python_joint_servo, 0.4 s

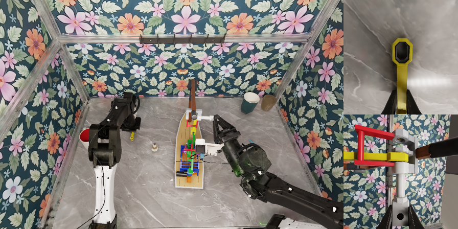R joints 44 65 34 46 21 -103, 315 -90 345, 90 36 23, -26 3 96, 21. L joints -3 138 116 -59 1 -1, 499 271 18, 13 -1 -99, -5 -100 1, 16. Camera -107 72 900, 63 -1 -78, -1 -100 0
right.servo_j([0.772, 1.137, 0.600, 0.803, 0.373, -1.793])
right.gripper.move(0.021)
left.servo_j([-0.054, 2.406, 2.019, -1.034, 0.015, -0.024])
left.gripper.move(0.016)

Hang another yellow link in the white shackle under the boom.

right.gripper.move(0.010)
left.servo_j([-0.054, 2.395, 2.084, -1.113, 0.011, -0.025])
left.gripper.move(0.000)
